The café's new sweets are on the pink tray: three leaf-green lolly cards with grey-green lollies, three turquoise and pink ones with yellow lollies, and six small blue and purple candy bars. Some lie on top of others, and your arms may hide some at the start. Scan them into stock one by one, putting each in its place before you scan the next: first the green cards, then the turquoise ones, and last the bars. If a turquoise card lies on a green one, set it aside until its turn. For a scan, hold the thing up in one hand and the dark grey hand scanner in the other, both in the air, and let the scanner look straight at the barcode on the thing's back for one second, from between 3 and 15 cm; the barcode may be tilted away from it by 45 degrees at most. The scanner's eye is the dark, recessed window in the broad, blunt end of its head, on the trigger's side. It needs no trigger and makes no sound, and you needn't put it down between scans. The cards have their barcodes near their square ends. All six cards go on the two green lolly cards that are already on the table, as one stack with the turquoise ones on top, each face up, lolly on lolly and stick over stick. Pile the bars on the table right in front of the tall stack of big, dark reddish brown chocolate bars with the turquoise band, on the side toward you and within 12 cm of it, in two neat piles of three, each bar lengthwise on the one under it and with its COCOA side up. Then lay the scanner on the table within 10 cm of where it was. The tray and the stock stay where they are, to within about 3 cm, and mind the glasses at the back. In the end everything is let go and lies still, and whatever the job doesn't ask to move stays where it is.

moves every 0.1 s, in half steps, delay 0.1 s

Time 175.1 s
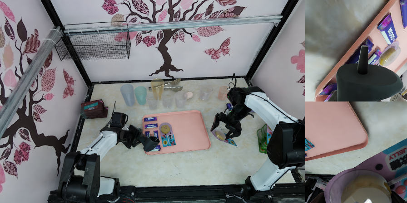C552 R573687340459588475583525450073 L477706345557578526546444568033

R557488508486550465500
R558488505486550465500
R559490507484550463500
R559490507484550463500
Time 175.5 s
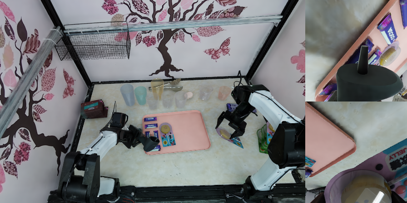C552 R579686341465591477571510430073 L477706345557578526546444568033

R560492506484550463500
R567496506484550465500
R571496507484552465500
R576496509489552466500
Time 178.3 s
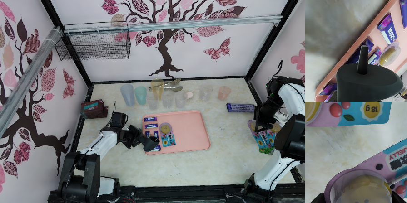C552 R620685348489598484463481409073 L477706345557578526546444568033

R516494496498502490500
R509496496498500494500
R504498499
hold
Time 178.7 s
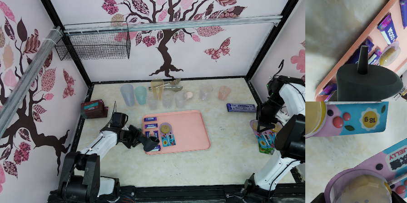C552 R622684348493598483462481410073 L477706345557578526546444568033

hold
hold
R528500506502514495500
R558498512503528490500
R560498511503528490500
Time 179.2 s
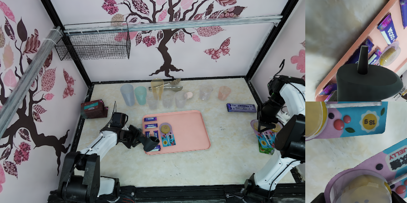C552 R625683348494598484457483412073 L477706345557578526546444568033

R569500512500532489500
R569502512499534487500
R561502513500528489500
R564504509499530487500
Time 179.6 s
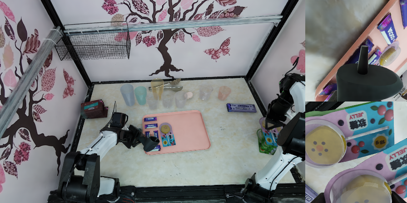C552 R637683350497599486441487420073 L477706345557578526546444568033

R559504509500530489500
R558504512500528489500
R550512508498524490500
R538518504499520492500
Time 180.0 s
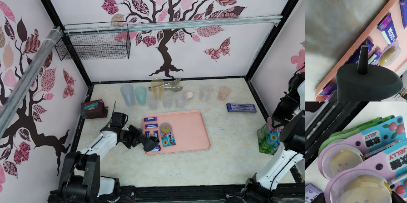C552 R646683352500599486430491430073 L477706345557578526546444568033

R527522504500516494500
R524520508502512495500
R518524508500508496500
R514528508
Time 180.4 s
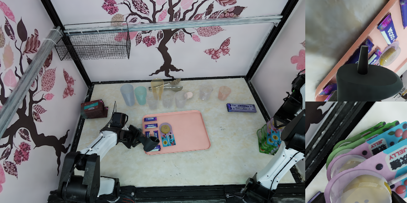C552 R649685352501599486425491435073 L477706345557578526546444568033

R509530507
R507532506
R506530504
R506524504
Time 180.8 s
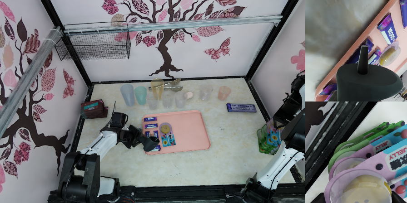C552 R649687352502599485424492435073 L477706345557578526546444568033

R506520504
R505518502
R503516503
R503516501
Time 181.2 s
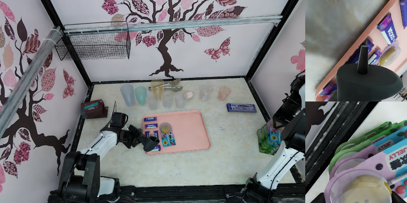C552 R650688352502599486424492435073 L477706345557578526546444568033

R503516501
R503514501
R503510501
R503504501
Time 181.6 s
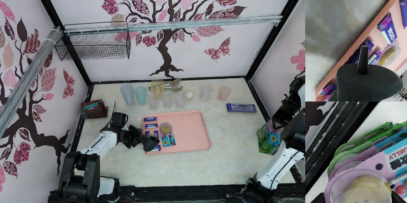C552 R650690352502599485424492435073 L477706345557578526546444568033

hold
hold
hold
hold
R500498500500500500518
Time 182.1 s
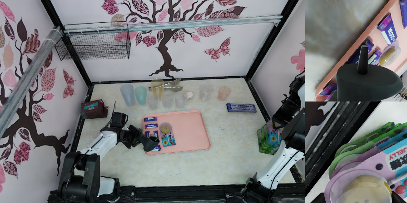C552 R650690353502599485424492435073 L477706345557578526546444568033

R500498500500500500518
R500498500500500500512
hold
hold
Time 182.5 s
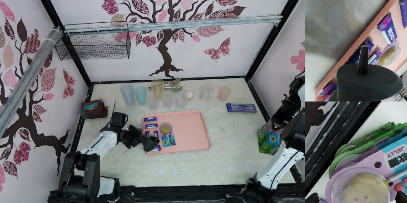C552 R650690352502599485424492435089 L477706345557578526546444568033

hold
R497482499
R497468499
R481456501503492501500
R466454500503484501500
R437470497502470506500
R414476499507458506500
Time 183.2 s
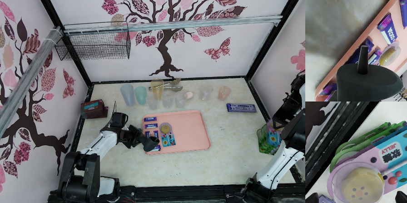C552 R648687352502599485426491433089 L477706345557578526546444568033

R425478499508464505500
R423482506513462506500
R422492513516460507500
R429496511514464508500
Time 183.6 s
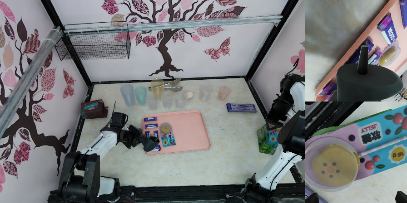C552 R637686351503599484440489421089 L477706345557578526546444568033

R420496516516460509500
R417494519518456508500
R429494515516462509500
R420494516516460509492
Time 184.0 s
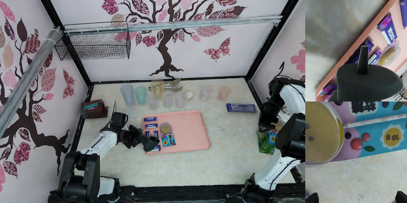C552 R625688351502599487457489411089 L477706345557578526546444568033

R416496516516458509492
R425496512514462509495
R417496513516458509500
R415496514517458511500
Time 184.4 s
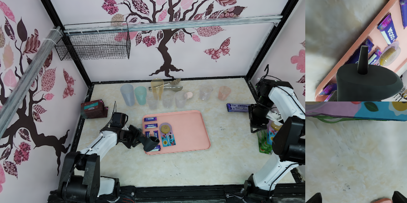C552 R614689352502599489474490404082 L477706345557578526546444568033

R427496511516464509500
R418496515516460509500
R413498514516458509500
R423496513516462509500
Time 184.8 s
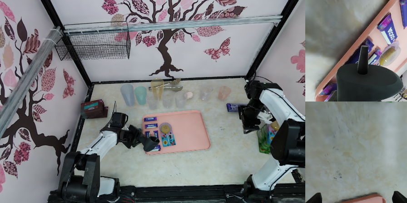C552 R604691352502600492492492401082 L477706345557578526546444568033

R416496511516460509500
R414496512517458511500
R426496509514464509500
R418496510515460511500
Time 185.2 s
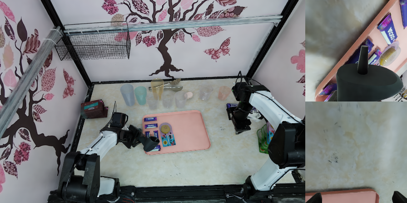C552 R592692352502600495512495401082 L477706345557578526546444568033

R412498511515458511500
R424496508514462509500
R414496510514458509500
R412498511516458509500
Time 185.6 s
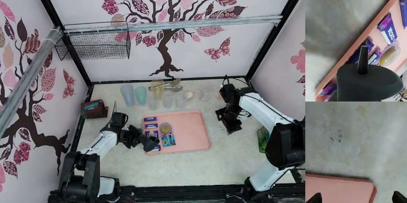C552 R582694353501600498530498404082 L477706345557578526546444568033

R424496508514464509500
R416500509514460508500
R414502510514458508500
R425504510511462506500
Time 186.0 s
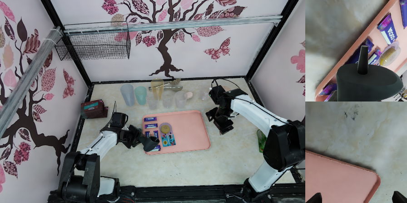C552 R571694353500600503546503411082 L477706345557578526546444568033

R416506511511458506500
R411508515513456506500
R423502517513462506500
R414498521516460507500
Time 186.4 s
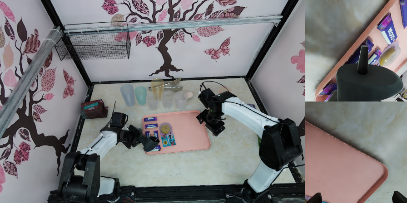C552 R560697351499600504563503422082 L477706345557578526546444568033

R408496523517458506500
R421496522516462507500
R411498520515458505500
R409498520517456504500
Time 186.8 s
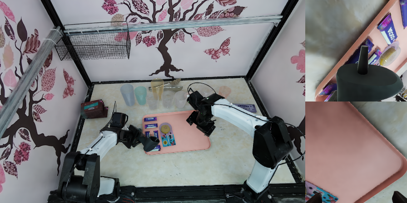C552 R549698352498600506576506435082 L477706345557578526546444568033

R420496520517462504500
R412498517517458504500
R408496517516456502500
R418494521517462504500
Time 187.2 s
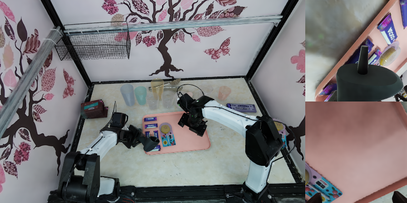C552 R539700353498600510586507450082 L477706345557578526546444568033

R410496518517458504500
R410498516516456502500
R417496517514462503500
R419496512514462503500
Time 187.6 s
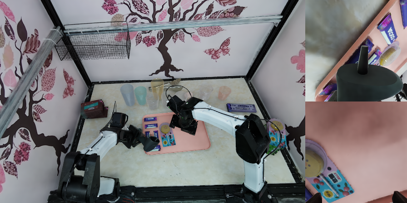C552 R527702354497599513594507467082 L477706345557578526546444568033

R429494511512466504500
R432492514512468504500
R436492512512470504500
R451492506510476505500
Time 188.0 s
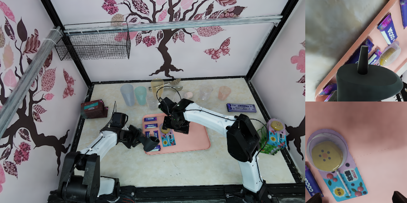C552 R519703355496599516598507482082 L477706345557578526546444568033

R457492504508480505500
R460490507508482505500
R456490509508482505500
R455492507508482505500
